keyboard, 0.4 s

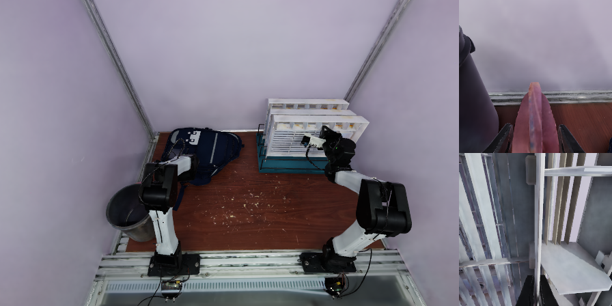R 430 595 624, 3 -4 100, 0 -100 -4, 3. L -357 743 450, -96 28 3, 3 0 100, 41. Camera 861, -1 78 63, 100 1 0

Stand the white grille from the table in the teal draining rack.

R> f10 w3 k1 x3
